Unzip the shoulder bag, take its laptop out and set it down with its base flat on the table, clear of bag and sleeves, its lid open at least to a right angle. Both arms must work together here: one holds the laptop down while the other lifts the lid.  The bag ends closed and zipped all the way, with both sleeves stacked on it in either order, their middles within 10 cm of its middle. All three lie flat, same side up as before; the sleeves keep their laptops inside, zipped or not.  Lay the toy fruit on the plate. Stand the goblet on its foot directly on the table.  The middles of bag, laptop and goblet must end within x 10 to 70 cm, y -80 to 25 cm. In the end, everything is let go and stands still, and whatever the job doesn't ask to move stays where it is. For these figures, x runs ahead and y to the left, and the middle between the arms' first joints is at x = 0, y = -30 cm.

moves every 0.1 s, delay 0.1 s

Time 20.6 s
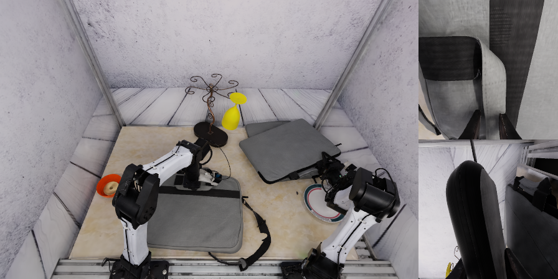C548 R632691393487501599498600499035 L484704358504600499495499400018

R499514508494480498490 L500511499
R500531501486486499490 L500511499
R500546497478492501490 L500511499
R501557495473497502490 L500511499
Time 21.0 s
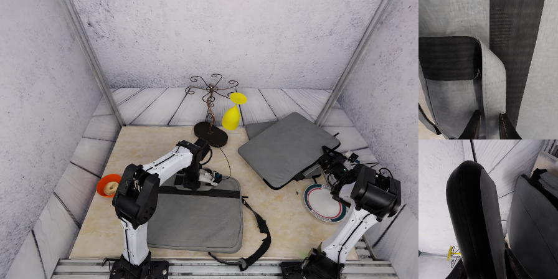C548 R631688397470501595508600502035 L484705358504600499495500400018

R502559493470499501490 L500511499
R502558491470500497490 L500509499
R501563488468500494490 L499507498
R498561486470499495490 L499506498
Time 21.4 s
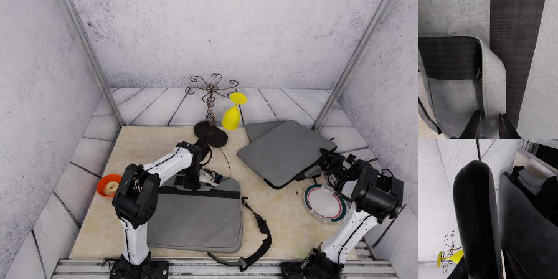C548 R633692398470513594508599488033 L485706359505600500495501400018

R497557484471500497490 L499505497
R494551482474499498514 L499504497
R492548481475498498500 L498503497
R491548481476497498518 L498503497
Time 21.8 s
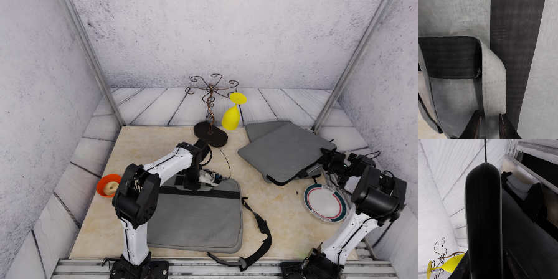C548 R635694399474525593511597477039 L485707359505600501494501400018

R490542482477496499505 L498503497
R488535470478496498505 L499503497
R487530457478495498500 L498502497
R485529446478495498500 L499502497
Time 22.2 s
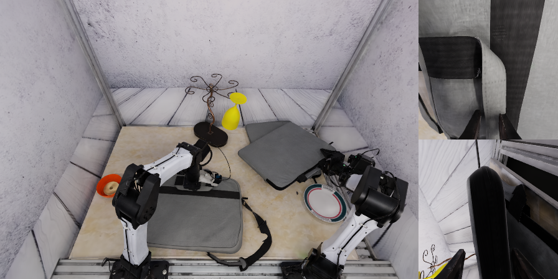C548 R635697398476534591512594468052 L485707359505600501494501400018

R482534439476494499500 L499502497
R478534440477490495500 L498502497
R471532445478485492500 L499502497
R461526449480479489500 L499502498
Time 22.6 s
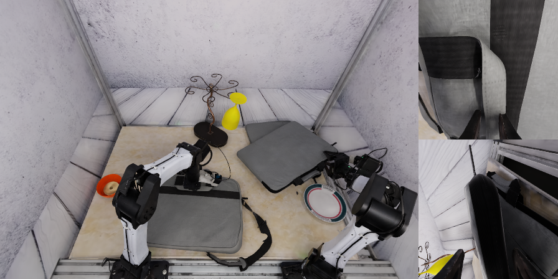C548 R634692389479542588520590462053 L485707359505600501494501400017

R456522451481476487500 L499501498
R454519452482474487500
R452516454483473487500
R451512456483472486500
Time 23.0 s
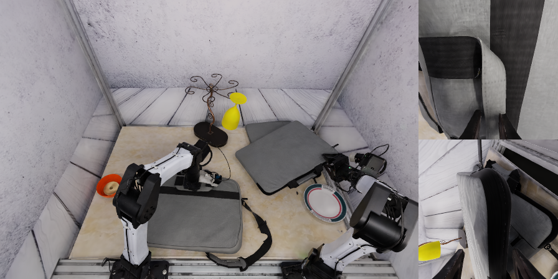C548 R629687382477550583540583461053 L485707359505600500494501400017

R452508456484471486500
R447514454486472488505
R442528448486475491505
R450552448479481499500
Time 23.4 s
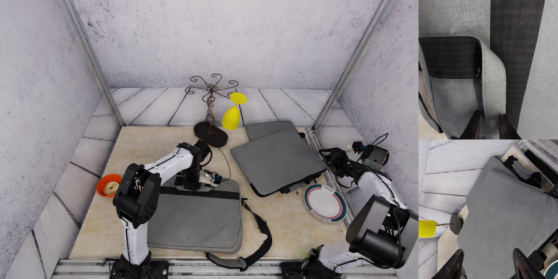C548 R620673379474551582564573475056 L484707359504600500494500400017

R463566452474487504500
R476567460473491506500
R479566462473492507500
R479564462473492508500
